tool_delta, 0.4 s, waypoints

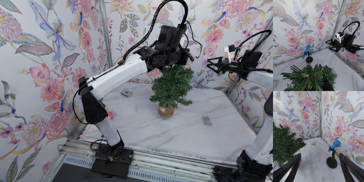R 449 274 661, -87 0 50, 50 3 87, 94. L 216 177 533, 64 17 75, 77 -7 -64, 5. Camera 653, 0 59 80, 100 0 0

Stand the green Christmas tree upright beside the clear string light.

R500500500500500500500 L476547500507498499495
